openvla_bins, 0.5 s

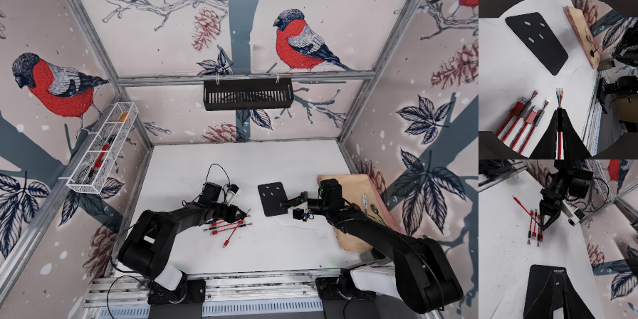R 177 178 804, -89 3 46, -6 -100 -5, 12. L 16 234 855, 83 27 49, 51 -1 -86, 7. Camera 891, -1 -64 -77

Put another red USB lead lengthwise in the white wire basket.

118 120 127 189 94 115 0 136 125 105 89 140 64 0
